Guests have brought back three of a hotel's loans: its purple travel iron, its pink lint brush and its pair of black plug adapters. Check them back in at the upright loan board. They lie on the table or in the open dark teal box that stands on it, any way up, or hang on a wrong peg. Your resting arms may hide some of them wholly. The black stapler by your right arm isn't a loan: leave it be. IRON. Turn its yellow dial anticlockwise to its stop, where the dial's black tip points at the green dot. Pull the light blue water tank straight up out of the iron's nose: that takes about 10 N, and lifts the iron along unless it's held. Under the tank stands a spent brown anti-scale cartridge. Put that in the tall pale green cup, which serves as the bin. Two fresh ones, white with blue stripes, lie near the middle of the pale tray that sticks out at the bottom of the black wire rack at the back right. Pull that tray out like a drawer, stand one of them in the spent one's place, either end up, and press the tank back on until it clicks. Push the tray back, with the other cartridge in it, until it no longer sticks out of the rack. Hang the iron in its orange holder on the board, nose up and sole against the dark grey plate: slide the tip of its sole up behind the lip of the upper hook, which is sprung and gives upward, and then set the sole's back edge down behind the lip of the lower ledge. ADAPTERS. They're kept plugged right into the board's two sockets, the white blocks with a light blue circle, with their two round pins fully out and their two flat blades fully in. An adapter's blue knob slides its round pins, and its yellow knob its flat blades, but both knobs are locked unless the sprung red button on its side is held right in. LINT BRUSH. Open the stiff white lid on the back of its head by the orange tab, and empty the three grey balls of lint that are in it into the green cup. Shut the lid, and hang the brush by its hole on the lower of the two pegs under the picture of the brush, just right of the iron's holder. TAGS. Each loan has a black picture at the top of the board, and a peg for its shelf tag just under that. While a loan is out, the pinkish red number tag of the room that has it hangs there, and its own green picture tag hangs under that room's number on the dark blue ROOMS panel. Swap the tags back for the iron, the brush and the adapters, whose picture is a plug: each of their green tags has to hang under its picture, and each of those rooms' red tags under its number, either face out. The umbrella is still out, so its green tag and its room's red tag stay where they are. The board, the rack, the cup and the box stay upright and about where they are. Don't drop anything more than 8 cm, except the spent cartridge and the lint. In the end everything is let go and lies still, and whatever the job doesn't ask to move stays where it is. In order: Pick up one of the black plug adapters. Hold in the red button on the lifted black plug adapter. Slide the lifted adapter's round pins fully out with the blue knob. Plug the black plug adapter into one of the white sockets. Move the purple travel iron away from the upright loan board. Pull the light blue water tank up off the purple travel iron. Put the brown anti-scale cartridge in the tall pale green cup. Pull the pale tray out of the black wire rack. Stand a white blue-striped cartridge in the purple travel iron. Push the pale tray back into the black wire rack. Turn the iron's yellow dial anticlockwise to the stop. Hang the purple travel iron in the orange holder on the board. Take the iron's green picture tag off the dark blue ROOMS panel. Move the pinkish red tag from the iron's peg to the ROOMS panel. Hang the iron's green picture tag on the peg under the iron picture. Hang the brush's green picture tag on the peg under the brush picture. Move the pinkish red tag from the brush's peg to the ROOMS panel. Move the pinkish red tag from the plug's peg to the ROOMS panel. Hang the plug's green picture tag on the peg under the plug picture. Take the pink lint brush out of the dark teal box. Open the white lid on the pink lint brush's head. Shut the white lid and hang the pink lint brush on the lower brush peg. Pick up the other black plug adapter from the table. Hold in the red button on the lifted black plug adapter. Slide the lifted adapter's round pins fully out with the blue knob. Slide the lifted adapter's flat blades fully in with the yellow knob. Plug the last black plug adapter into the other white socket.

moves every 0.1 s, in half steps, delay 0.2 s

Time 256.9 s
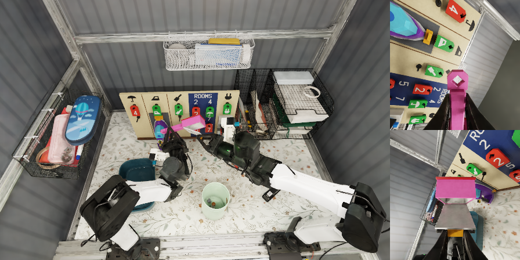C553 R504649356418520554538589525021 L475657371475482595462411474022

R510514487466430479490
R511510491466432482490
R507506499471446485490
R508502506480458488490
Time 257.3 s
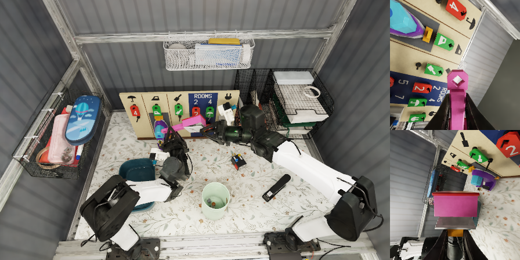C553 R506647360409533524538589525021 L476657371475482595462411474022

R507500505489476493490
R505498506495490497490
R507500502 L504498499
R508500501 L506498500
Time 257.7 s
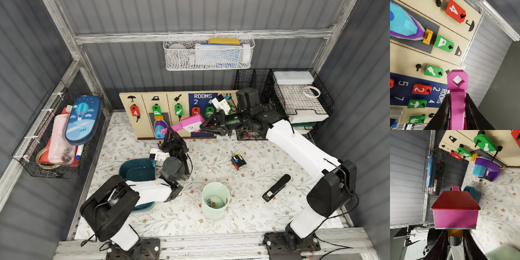C553 R505646363408538508538589525021 L475657371474483595462411473022

R507502502497500500520 L506500500
R507502502497500500520 L506500500
R508500501497500500517 L504500499
R505500503 L504502499
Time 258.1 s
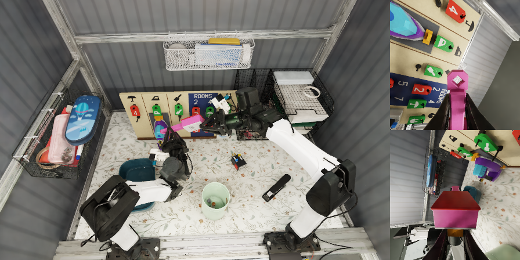C553 R506647363408538507539589524039 L475656371474482595462412473022

R504500502
R503500503
R503500503
R503502500
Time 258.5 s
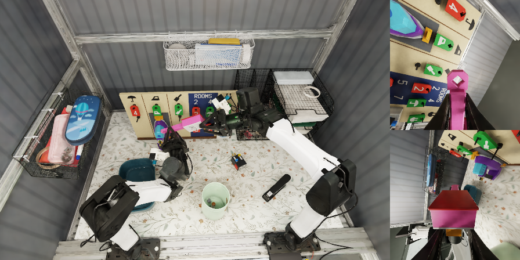C553 R506646362408538506538589524039 L475656371475482595462412473022

R517498499500498500500
R530494495
R541486496
R544476496503502500500
R528474489
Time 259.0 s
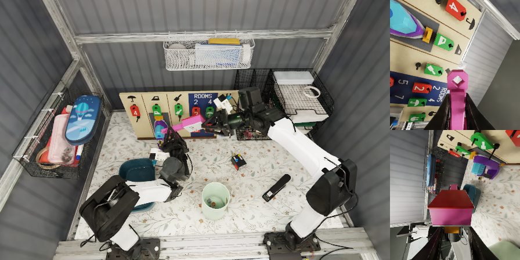C553 R510647364408538507539589522039 L476657370476482595462411474022

R512478477504496502500 L488500502
R500482469503492503500 L487500503
R498482470501492502500 L488500502
R497484471501492502500 L491500502
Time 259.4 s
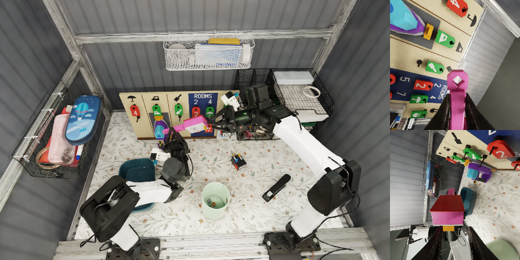C553 R514646366408539511540589522039 L477657370478482596462411474022

R497484471501492502500 L491500502
R496484474503494503500 L491500502
R495488478500494503500 L493500501
R496496485 L493498501
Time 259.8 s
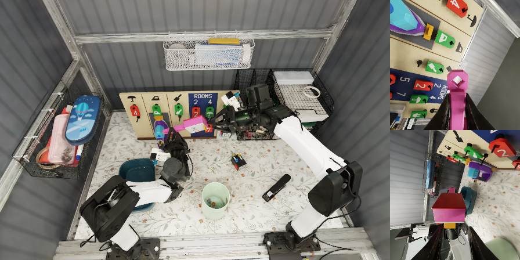C553 R514644365408538510540589524039 L477657370477482596462411474022

R496506495 L496498501
R498510501
R498510504
R498510504
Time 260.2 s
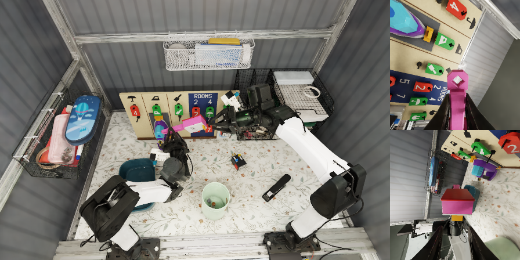C553 R514642362408537508538589525039 L476657370476482595462411474022

R498510504
R498508504
R498508504
R498508504
R498508504
R500508503
R500504503
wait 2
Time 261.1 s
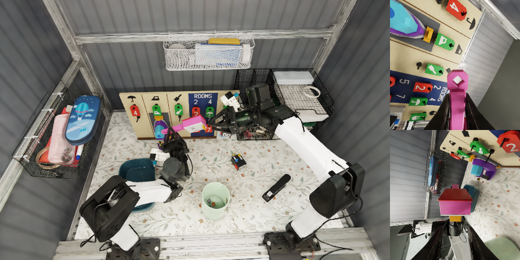C553 R514643363408538508538589524039 L476657370476482595462411474022

R511518504509502492500 L505500503497500521490
R522534505518504484500 L511504507494502542490
R549570508531508468506 L516518513490500577490
R570592509541514455506 L521532519485502602490
R590598507551516449508 L524554522479502620490
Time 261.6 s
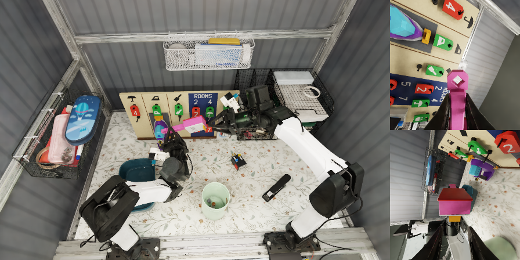C553 R515649363410542509543586528042 L476656371477481596475407475022

R601596511558518445506 L527574522472500631490
R605594516560518444508 L527580522472500634490
R602592524563518444506 L527580522472502634490
R601590529564518443508 L522580523472502634490
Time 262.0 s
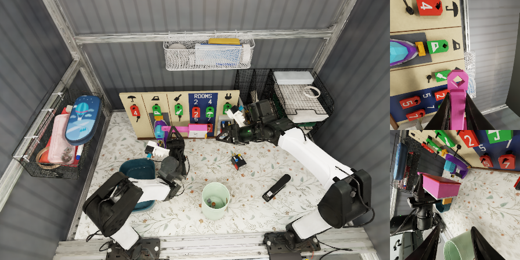C553 R527669361424561523565566538052 L477662374486481597528405486022

R601586532566520444505 L521584522471502635490
R601580535566520444508 L521590522469500637490
R599576536567520446506 L521594522466500636490
R592570537564520451507 L519592523467500631490
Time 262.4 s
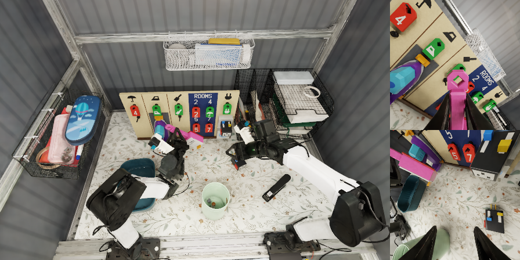C553 R541689359445573541581536546061 L478668378494486599577436496022

R584566534557518456500 L518584524470502622490
R553550544544514471500 L515568542479502589490
R524536553533510483500 L514554556485504560490
R504524557522508492500 L508542559492502533490
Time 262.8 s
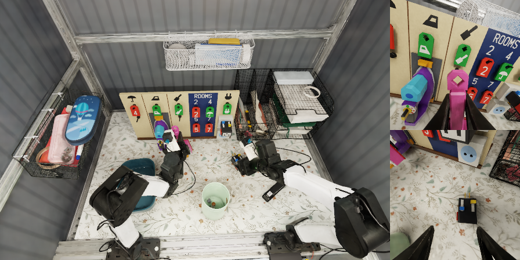C553 R553707357464575556588508546068 L480678382498498600599485501022

R501526544512506495500 L506534550494500518490
R503510529510506497500 L506530529493502511490
R505496522510504499500 L507526515494502508490
R506486519511504501500 L507524505494502508490
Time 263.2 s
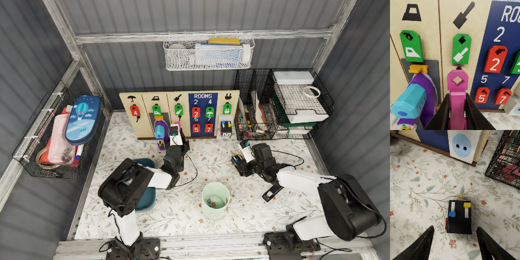C553 R553714363468574559589503545068 L480680390497499600600496503022

R504488515510504499500 L505524503495502507490
R505490512507504499500 L505522503495502507490
R506492510507504499500 L505522503495502507490
R506494508504504499500 L503520503497502505490
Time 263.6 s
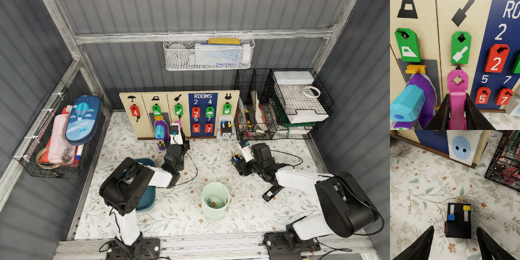C553 R553713364468573561589502545068 L480681390498500600600497502022

R507496505 L503514503
R504498502 L501506502
hold
L500496500
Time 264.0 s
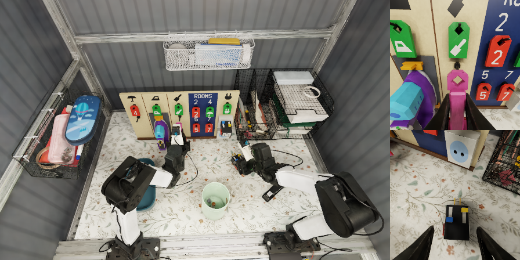C553 R553712365469572563590501544068 L481684391499503600600499501022

L500496500
L500496500
L500496500
L500496500
L499496498
L500496500
L500496500
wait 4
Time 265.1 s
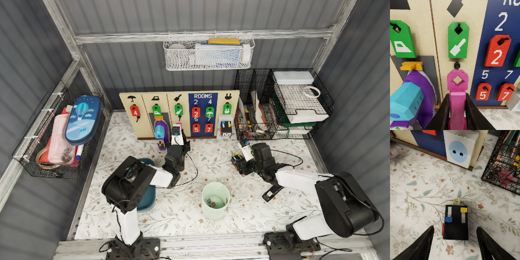C553 R553712365469571563590500544068 L481683391499502600600499501022

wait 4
L500502506
L500502513
L501506520
L501510523
L502514524
L502514524
L504514526
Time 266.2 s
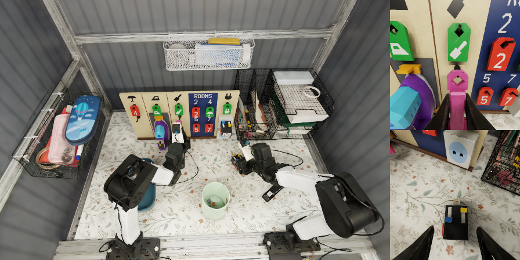C553 R553712365469571563590500544068 L481683394498501600600499502022

L502516524
L501516523
L500514521
L502512514
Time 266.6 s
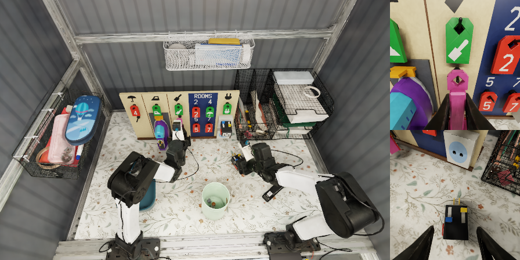C553 R553712365469571563590500544068 L481684398498500600600498502022

L501512507
L500512503
L500514503
L500514503
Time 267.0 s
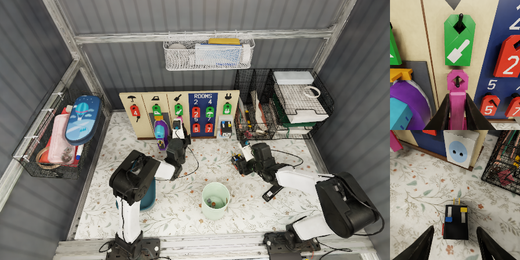C553 R553712365469572563590500544068 L481684400499500600600498501022

L500514503
L500514500
L500512500
L502508499
L502506499
L502504499
hold
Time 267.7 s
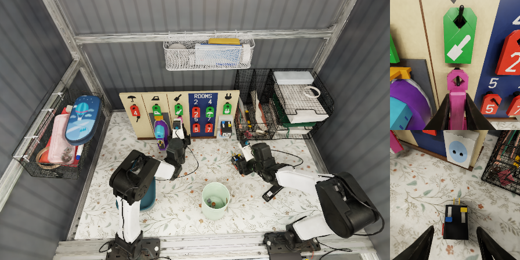C553 R553712365469572563590500544068 L481685400499502600600499501022

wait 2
R500502506504504502500 L501500504503500500490
R498504510505506503500 L501498510
R489518525507506505500 L501498517506500500490
R482530541507504505500 L501492523508500501490
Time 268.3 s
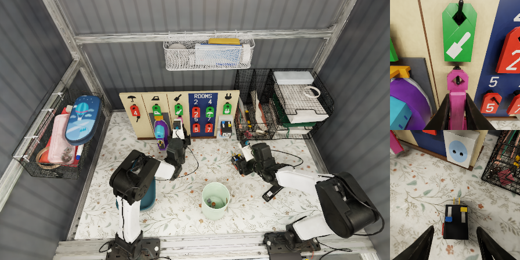C553 R554713365469571563590501543068 L481687400499502600600499501022

R478542545504502502500 L500496518508500501490
R478540548 L500498513507500502490
R478516548508502504500 L500498506
R479504547508502504500
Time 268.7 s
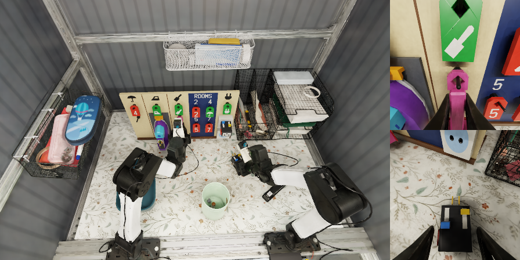C553 R553722367471574561591501542068 L481687403499500600600499501022

R484494534508502504492
R487494524507500502492
R490494519507500502488 L498498501501500502519
R490496516504500502492 L498498501501500502519
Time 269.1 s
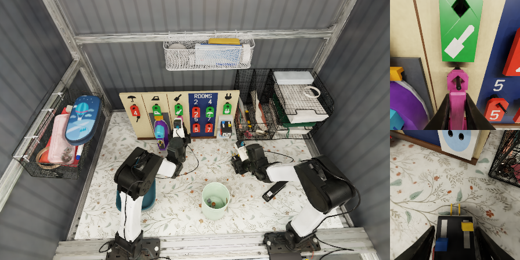C553 R551723370470573562591501542061 L481687403498499600600499502022

R490498516504500502495 L500498500500500500517
R492498515
R493496514 L500506500
R495496510 L500506500
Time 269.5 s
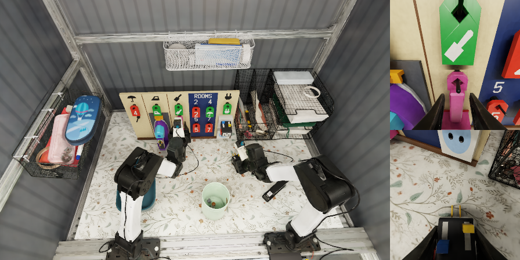C553 R551723371470572562591501542053 L481686404499498600600499501039

R498496507503502500460 L497504500
R498498504500502500460 L497502500
R500504497499500498460 L497500481501500502500
R503506495496500498460 L499498464
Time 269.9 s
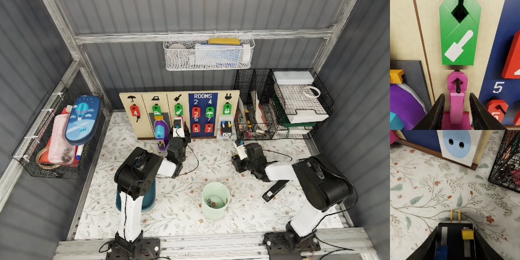C553 R550722372470571564591501542048 L481686404499498600600499501039

R502496487492500499460 L511492430503508516500
R502486480487500500490 L522480405506516529500
R492452472480500514490 L554442397521536556510
R484420466475498529490 L576414404534554576510
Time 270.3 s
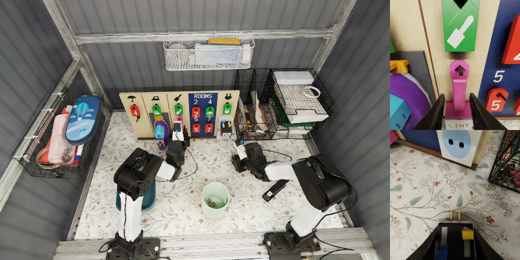C553 R550722372471572563591501541048 L481690396501501600600507499039

R468374475470500554490 L581406410544560589513
R458348478466502574490 L583410409551560593508
R453340482459504585490 L586420406558558593511
R449342480456504587490 L587428402563556593507
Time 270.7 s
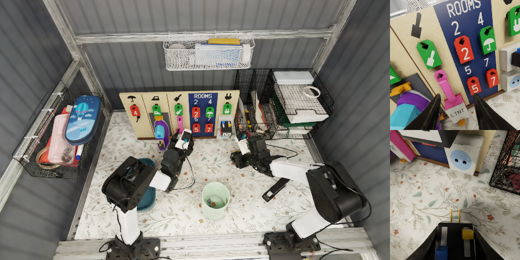C553 R547705372457570557589522539048 L490679384528492596587544478056

R443344483456502590490 L585432402571554589511
R441338490457502592490 L582434399577552587508
R438334498458500593490 L576440404580546579512
R436326505461500593490 L573450407578542573508
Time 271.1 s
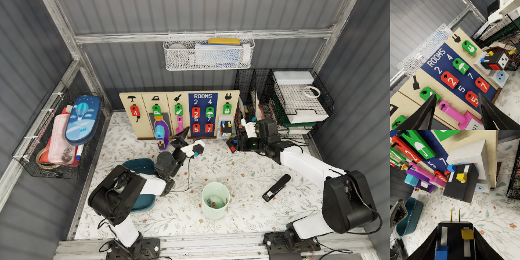C553 R539682375433555550573562529048 L501666373557481580553583481070

R434334512467498588490 L572460439559532554507
R435348516471498583490 L572462468542522537500
R449394514478496561490 L566464497524512519500
R460428505487494540490 L555474509509506508500
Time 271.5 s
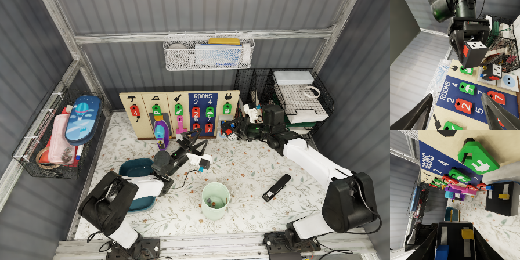C553 R531659378417530546541590513048 L512658364576477561525597506080

R477452498497494524490 L536502511497504505500
R489462496502496514490 L519518507493502504500
R493470495505496509490 L510518499493500504500
R496474495507496505490 L507514499494500502500
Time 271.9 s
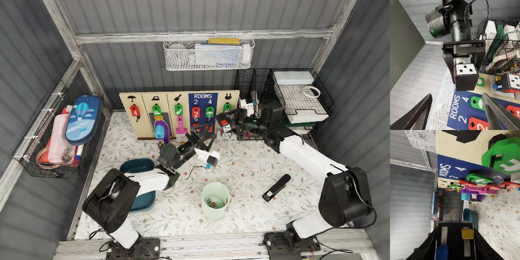C553 R526653380413521544526596506048 L518653365578474557523597512080

R496476495507496505490 L506510498494500502500
R496476495508496504490 L507510496494502502500
R496478495508496504490 L506510498494502502500
R498482494507496502490 L503506497
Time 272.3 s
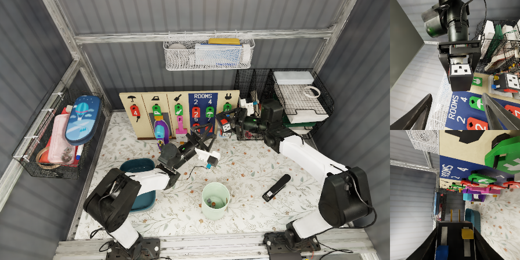C553 R526652380412520544525597506048 L518654365579476557522597511080

R499488496
R500492497
R500494497
R502496499 L499496498
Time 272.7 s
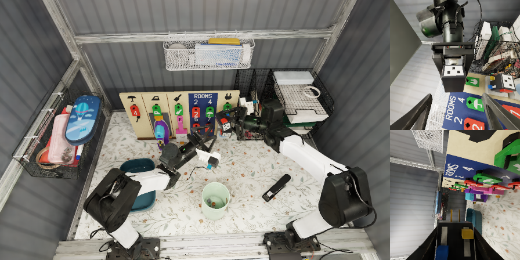C553 R525651379411518543523597508048 L519655365579478557521597509080

L499496498
L499496498
L499496498
L499496498
L499496498
L499496498
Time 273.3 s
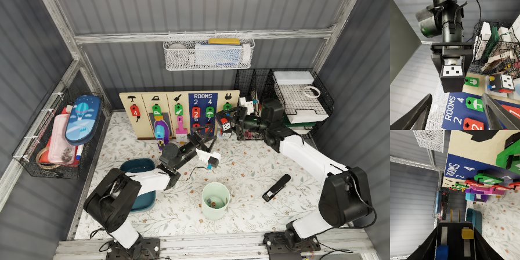C553 R525650379411518543524597509048 L519655365579478557521597508080

L504490502505500496500
L510484505506500495500
L526480518506500495500
L540480534
L542486537
L534496534
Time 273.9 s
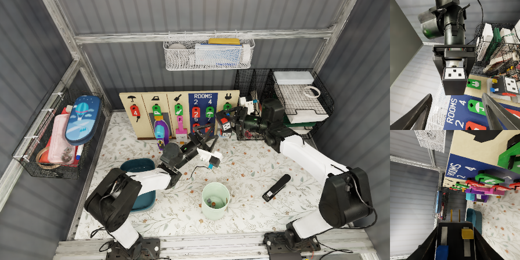C553 R525650379411517543524597510048 L522652366579474555524597511080

L526504528
L524506525
L518512521
L511516517
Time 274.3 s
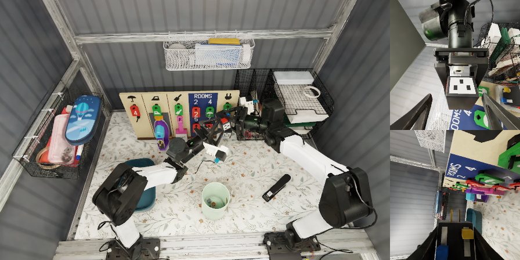C553 R525650379411517543524597510048 L526648369579472555526596512080

L506518516498498504482
L504518515498498504482
L504516515498498504490
L503516513
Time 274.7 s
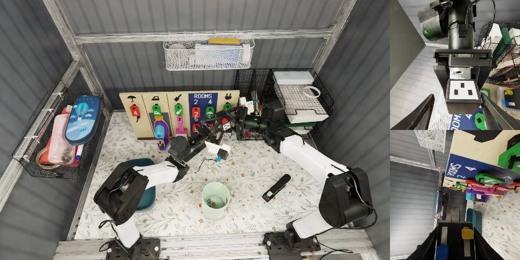C553 R525650379411517543524597510048 L527648369579473555525596512063

L502514512
L501510507
L501504504501498502491
L500498503502500499490
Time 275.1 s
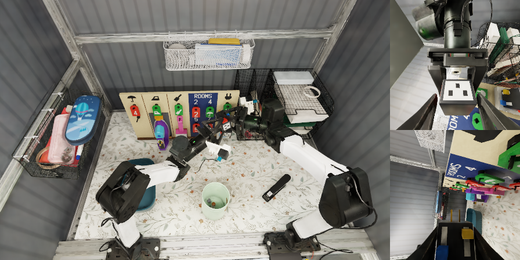C553 R525650379411517543524597509048 L528651370579474555524597510063

L498498501502500499494
hold
hold
hold
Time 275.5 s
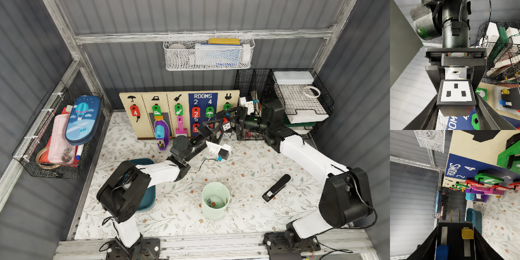C553 R525650379411518543524597509048 L528651371579474555524597511053

L499498498500500500460
L499498498500500500460
L500502500500500500460
L500502500500500500460
L500502500500500500460
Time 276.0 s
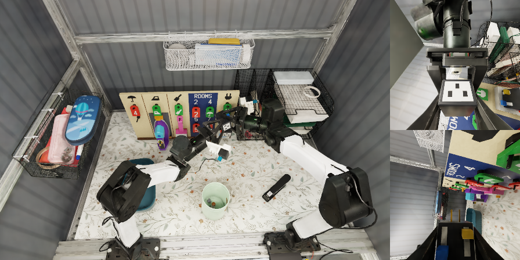C553 R525650379411518543524597509048 L528650371579474555524596511048

hold
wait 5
R500500500500500500518
R500500500500500500518
R499500498498500501516
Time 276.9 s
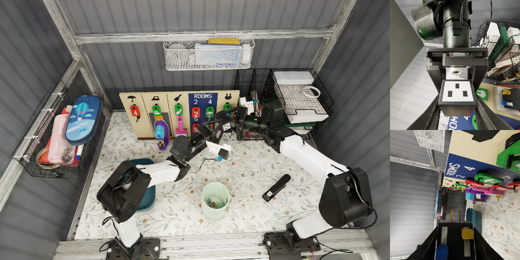C553 R525650379411518543524597509048 L528650371579474555524596512048

R500504497 L499496498
R514506486497496500500 L497492497
R529506475496494498500 L497494497
R556500458494494500500 L497494497
